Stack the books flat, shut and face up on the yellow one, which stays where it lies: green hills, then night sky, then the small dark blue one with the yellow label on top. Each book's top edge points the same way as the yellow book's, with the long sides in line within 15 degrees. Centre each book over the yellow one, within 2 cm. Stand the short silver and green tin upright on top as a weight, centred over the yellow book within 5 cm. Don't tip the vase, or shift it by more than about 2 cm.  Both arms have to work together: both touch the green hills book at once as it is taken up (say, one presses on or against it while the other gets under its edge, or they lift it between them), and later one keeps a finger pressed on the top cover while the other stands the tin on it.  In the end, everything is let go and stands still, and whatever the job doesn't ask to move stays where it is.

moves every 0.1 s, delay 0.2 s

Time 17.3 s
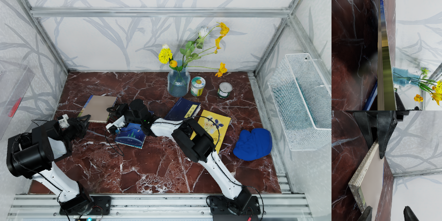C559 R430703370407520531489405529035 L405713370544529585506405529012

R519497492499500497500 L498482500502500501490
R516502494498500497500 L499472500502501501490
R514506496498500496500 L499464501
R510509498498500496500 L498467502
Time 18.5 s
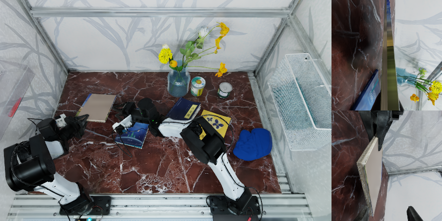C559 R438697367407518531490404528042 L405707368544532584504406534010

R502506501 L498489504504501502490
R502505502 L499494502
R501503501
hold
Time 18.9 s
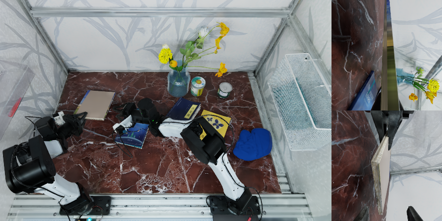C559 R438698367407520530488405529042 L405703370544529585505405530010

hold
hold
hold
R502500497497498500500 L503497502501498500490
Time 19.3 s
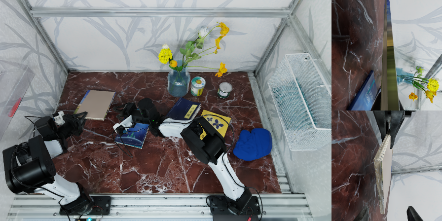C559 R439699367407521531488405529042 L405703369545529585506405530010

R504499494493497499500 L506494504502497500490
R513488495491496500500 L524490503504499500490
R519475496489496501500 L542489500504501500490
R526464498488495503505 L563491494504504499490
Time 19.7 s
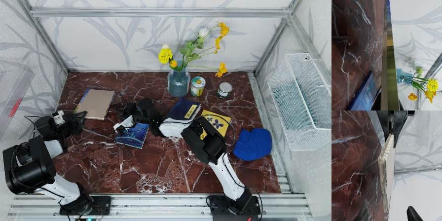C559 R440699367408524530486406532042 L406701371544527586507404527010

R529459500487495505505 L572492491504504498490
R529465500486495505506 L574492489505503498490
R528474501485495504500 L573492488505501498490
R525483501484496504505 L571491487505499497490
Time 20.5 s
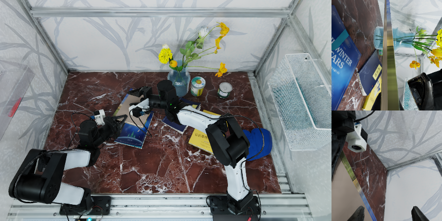C559 R458678373406520527495412547052 L457696360564520574511402517010

R515481507495498503505 L566498487500494494490
R513478509499499502500 L567502490498493495490
R512475510502499502500 L569504492498493496490
R511474510505500501500 L569508493497494497490
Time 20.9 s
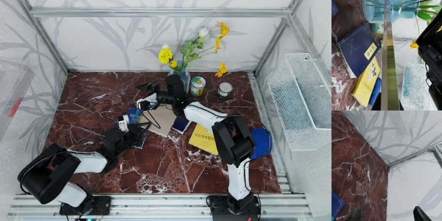C559 R466675377406520527497415553056 L485696350571518568511402515010

R510475511506501500500 L569512495496494498490
R508478509506501500500 L564517498496494499490
R507479509506502500500 L559522499495495500490
R506481508506502500500 L550526500495495501490
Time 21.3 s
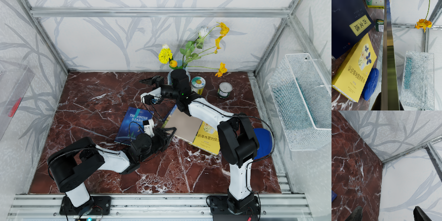C559 R471669382407519530498413549056 L515697344575517563509402516010

R506482508506502499500 L544528501495495502490
R504482507505501500500 L536524501496495501490
R503483506505501500500 L531521501497495501490
R502485504504501501500 L521519501499495499490
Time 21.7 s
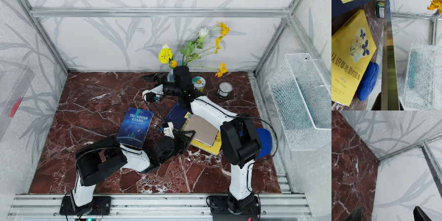C559 R473666383407519533499411546056 L532701343577518561509402518010

R501486503503500501500 L514518501500496498490
R500487502 L505523501500496500490
R499487502502499502500 L500524501499496501490
R499488501 L499516501500496500490
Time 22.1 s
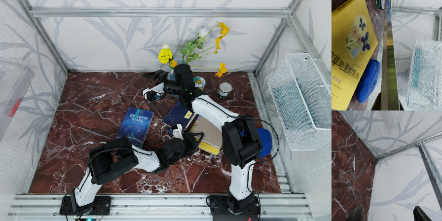C559 R473664384408518534499410544056 L540705342578519560510402519010

R499488501 L500509501500496499490
R499488501 L500504501501496498490
R499488501 L500504501501496498490
R498488501 L500504501501496498490
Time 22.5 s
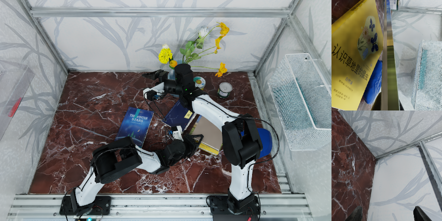C559 R474664384408518534499410544056 L540708342577521560511403520010

R498490500 L499505501501496498490
R499495499 L499505501500496499490
L498503502500497499490
L498500502
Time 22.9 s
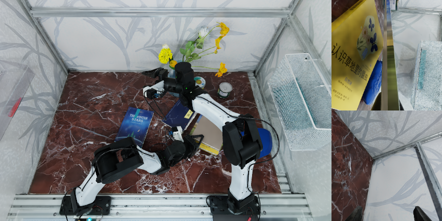C559 R473661385407516534500409542056 L540709341577520561510402519010

L499499502
hold
hold
L500502500
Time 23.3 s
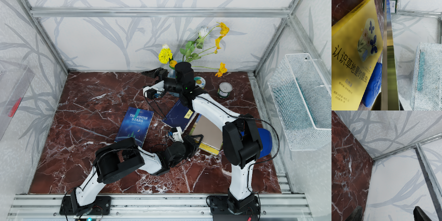C559 R473661384407516534500409542056 L540709342575519563508402519010

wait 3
L502501499500501499490
L503501499501502498490
L503513499499503501504
L503525498497503505500
L502527497495503510514
L501526496493503514511
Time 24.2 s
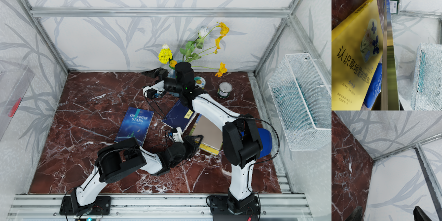C559 R473661384407516533500409542056 L540712342576519563509402519010

L499522496490503519524
L496523495488503524516
L494518494487503525527
L493509494488503525519
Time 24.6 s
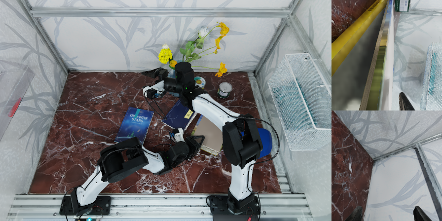C559 R473661384407516534500409542056 L542717342574529560518404523033

L492505495490503523522
L490505495491502522512
L483509488493502522508
L477510481495503523500
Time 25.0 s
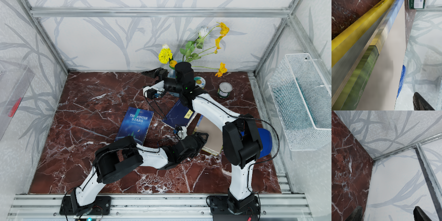C559 R473661384407516534500409542056 L544717342570544556533410530064

L473508472497504524500
L473505465498505524500
L474495464501506521500
L474489467502506519500
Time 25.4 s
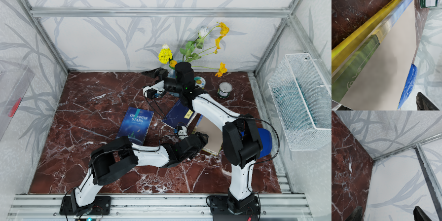C559 R473661384407516534500409542056 L542717338563557553548418532069

L472481474504505516500
L471480478505504514500
L475486481503503511500
L480492483500503508500
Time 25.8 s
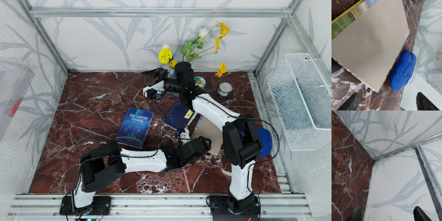C559 R473661384407516534500409542056 L542706330564557552552418525069

L481506488499502509500
L480515491498501511500
L480520492498501512500
L481519492498501512500
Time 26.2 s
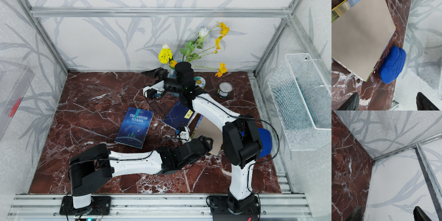C559 R473661384407516534500409542056 L541698328567553552550416521069

L481519492498501511500
L481519492498501511500
L483516493498501510500
L487511496498500508500
L492507497499500505500
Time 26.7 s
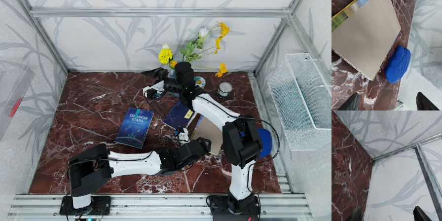C559 R473661384407516534500409542056 L539700327565556552553418522069

L495505498499500503500
L497504499
L499502500
hold
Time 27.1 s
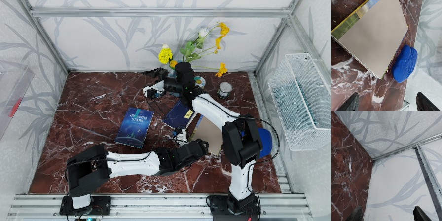C559 R473661384407516534500409542056 L537702325562560551558421522069

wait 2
R500500497503498500500 L497497501
R500500494505496500500 L494495500502500499500
R505506490508493498500 L479493497
R509513486509491497500 L466490495503501499500
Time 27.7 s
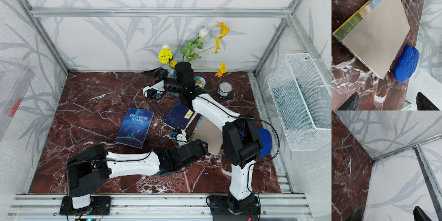C559 R473661384407515534500409541056 L536703325561561550559422523069

R515520481510490496505 L449489493502501498500
R517524478510489495505 L440488493502502497500
R517527474510488495505 L432491498501501495507
R516528473509488495500 L430495501501501494507
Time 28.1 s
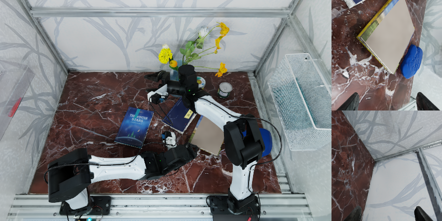C559 R477665382406516529495407536060 L522702321561561551560423521069

R515532471507490495505 L431498504501501492508
R513535471505492494500 L433499505501502490505
R510540471504496492505 L436498510502502488507
R507543473503499490500 L439497513503503486505
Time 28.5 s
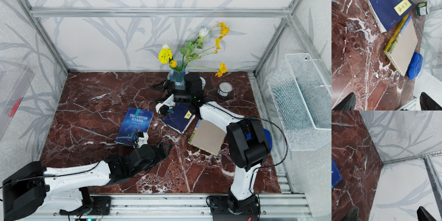C559 R483676375405521523487406530065 L495701323562558554556420522079

R502547471504500487505 L443497519505503487507
R498549471505502485500 L447498521507503488505
R490550467507502483500 L452502523507503490500
R488549467509502482500 L454505524506504492500
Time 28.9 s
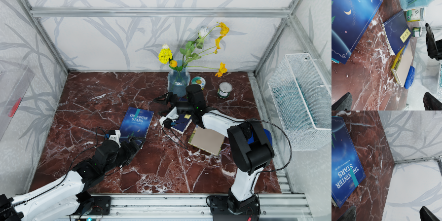C559 R486689366407530522477407530071 L468702331562549562544414525087

R488544472512502482500 L458509523503504493500
R490539475513502482500 L461510522502503493500
R493532480513501484500 L470512516501504493500
R495526482511500486500 L475511512501503493500
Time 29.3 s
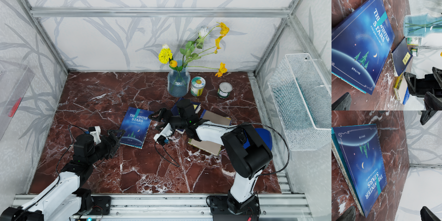C559 R482704355413544524462411524072 L447707341557546568536411530088

R497519485506499491500 L484506508501502494500
R498514485501498494500 L489505506499500495500
R499510488500498497500 L497500504500501497500
R500507491500498497500 L500497504501502497500
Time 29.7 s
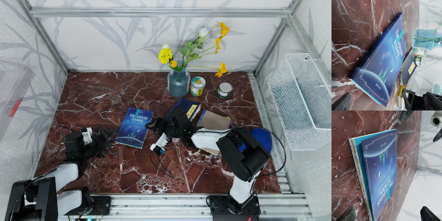C559 R479711349419552527451414517072 L437715344556548568530412537088

R500507492 L502495504502502498500
R500506493 L502495504502502498500
R500506493 L502495504502502498500
R500506493 L501495504502502498500
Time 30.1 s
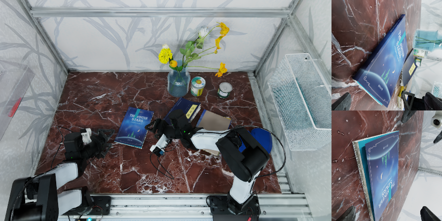C559 R479711348419552527451415517072 L436716344555548568529412539088

R500506493 L501495503502502498500
R501505495 L501495503
R501504497 L501495503
R501502499 L500497502
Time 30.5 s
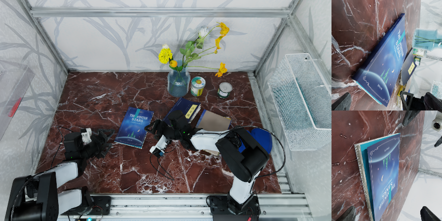C559 R479712347419553527449415515072 L436715344557547567528412538088

hold
hold
hold
hold
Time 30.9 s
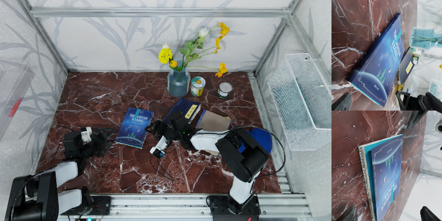C559 R479713346420554526448416516072 L436714345558546568528411536088

hold
R498502500
R497505501
R494511501500501501500
R491517502
R489523503
R489526503
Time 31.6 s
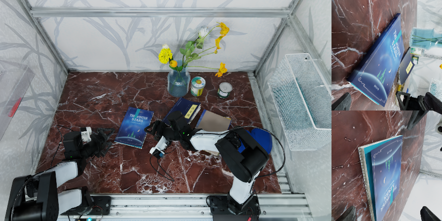C559 R478713346420554526449416515072 L436714345558546568528411536088

R489521505 L499501499
R489515507
R488511508500502502500
R486509510500502502500 L501501498
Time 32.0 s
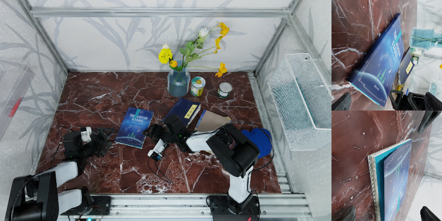C559 R476720345421555525447417516072 L436714345558546568528411536088

R484507510500502502500 L501501498
R484506510 L501501498
R484505509
R483504509
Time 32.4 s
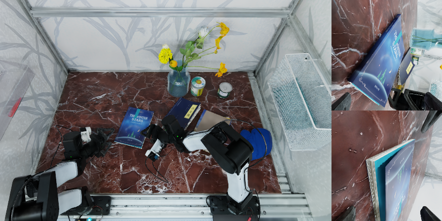C559 R473722347421555526447417516072 L436714345557546568528411536088

R484503509
R485502508
R487501507
R488502506
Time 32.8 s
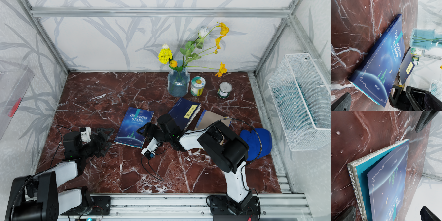C559 R468721349420553527449415515072 L436714345557546568528411537088

R488500506
R488501505
R488500505498501501500
R487498505498501502500
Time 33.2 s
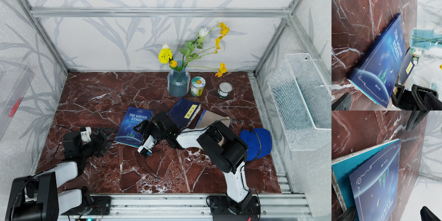C559 R464717350419552527450415514072 L436714345557546568528411536088

R487497505498501504493
R486497506499501505493
R488500505499501506482
R488500505500501506485
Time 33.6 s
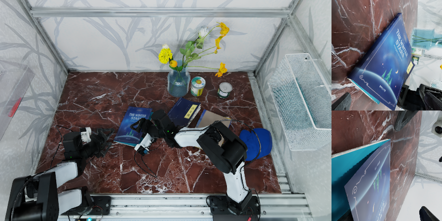C559 R461714351418550528452414514068 L436714345557546568528411536088

R491502504500501507475
R493503502501501507482
R497506500501501507471
R500511497500500506480
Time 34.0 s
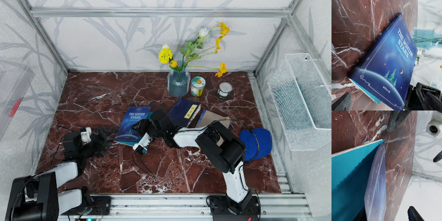C559 R459712352416546529456411513035 L436714345557546568528411536088

R501513497498500505480
R500511498497500505490
R499507501495501508491
R499503504493502512500
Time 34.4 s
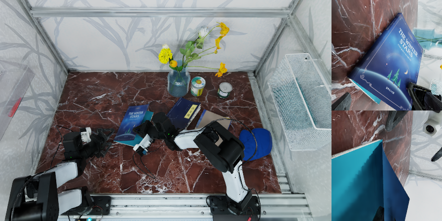C559 R460714351415543530459410513005 L436714345557546568528411536088

R499495507491503519500 L500500501
R499491509489504525500
R500489510489505528500 L505502507500501499500
R500487511489506529499 L509503512
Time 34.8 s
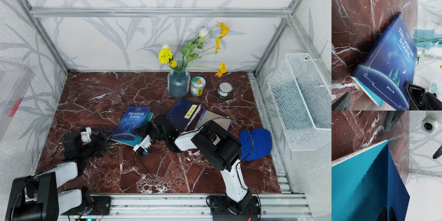C559 R460715351413538531467407518002 L436714345557546568528411536088

R500487508492505524499 L515505521501500499500
R501487507494504519499 L517501530504499499500
R501489505496502513499 L516496537507497499494
R501491504498501510499 L514492540509496499494
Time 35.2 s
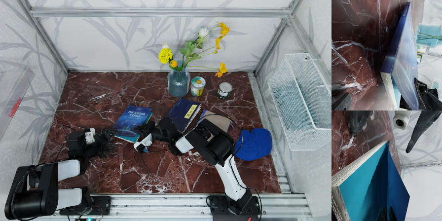C559 R460714354408522534488405528002 L440719345560548564528413540088

R501493504500500507499 L508487533511496497480
R501495503500500506499 L503484525512496496483
R501496503501500505499 L499481517513496494471
R501496503501500505499 L497480511513497494479
